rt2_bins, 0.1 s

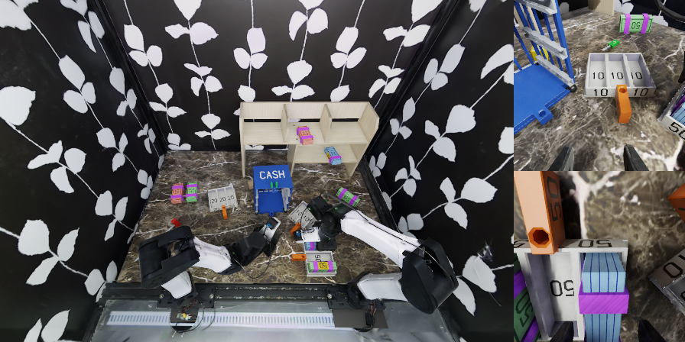R 180 -197 62, 2 1 -100, 100 1 2, 53. L 215 -22 84, 66 -65 -39, -70 -71 0, 40. Camera -134 55 883, 64 0 -77, 1 -100 1

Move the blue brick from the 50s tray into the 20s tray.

0 127 127 126 127 129 128 107 128 128 128 128 128 128 143
